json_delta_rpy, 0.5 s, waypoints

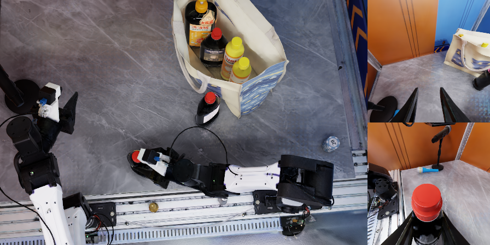R 128 111 143, 40 85 -34, 90 -43 1, 40. L 289 281 274, 88 -38 -28, -39 -92 0, 42. Camera -112 13 1376, 27 -2 -96, -8 -100 0

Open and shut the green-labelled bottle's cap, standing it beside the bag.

{"right": {"position": {"x": -24.6, "y": -53.5, "z": 80.7}, "rotation": {"roll": 4.2, "pitch": -1.1, "yaw": 11.9}, "grip": 0.00}, "left": {"position": {"x": -42.9, "y": -62.5, "z": 9.3}, "rotation": {"roll": -3.6, "pitch": -1.5, "yaw": -15.8}, "grip": 0.47}}
